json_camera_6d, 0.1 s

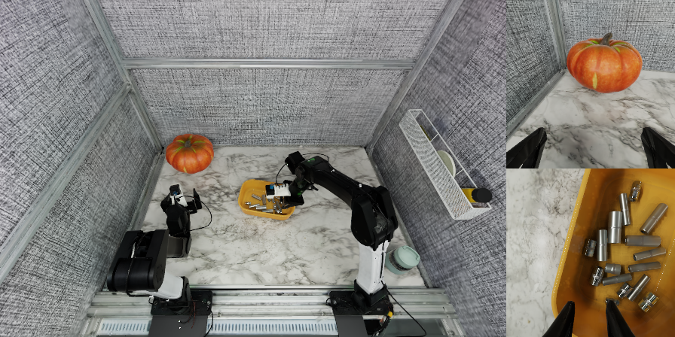R 124 143 887, -38 64 67, -11 -75 65, 30. L -287 102 879, -23 -63 74, 97 -18 15, 92. Camera 872, 0 -63 -78
{"right": {"position": [0.124, 0.143, 0.887], "rotation": [-0.921, -0.174, -0.349, -0.106, -0.750, 0.653], "gripper": 0.030}, "left": {"position": [-0.287, 0.102, 0.879], "rotation": [-0.036, -0.756, -0.654, 0.972, -0.178, 0.153], "gripper": 0.092}}

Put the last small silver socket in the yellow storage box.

{"right": {"position": [0.157, 0.129, 0.828], "rotation": [-0.916, -0.171, -0.363, -0.106, -0.770, 0.629], "gripper": 0.030}, "left": {"position": [-0.287, 0.102, 0.879], "rotation": [-0.035, -0.755, -0.654, 0.972, -0.178, 0.154], "gripper": 0.092}}
